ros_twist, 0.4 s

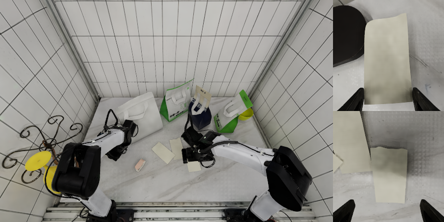R 252 -86 64, 16 4 -99, 10 -99 -2, 93. L 294 341 52, 10 52 -85, 93 -36 -10, 65. Camera -50 59 803, 64 0 -77, 0 -100 0

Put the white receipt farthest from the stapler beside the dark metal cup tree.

right_twist: {linear: {x: 0.000, y: -0.002, z: 0.000}, angular: {x: 0.01, y: -0.01, z: 0.01}}
right_gripper: {position: 0.093}
left_twist: {linear: {x: 0.027, y: 0.068, z: -0.077}, angular: {x: 0.00, y: -0.07, z: 0.08}}
left_gripper: {position: 0.061}
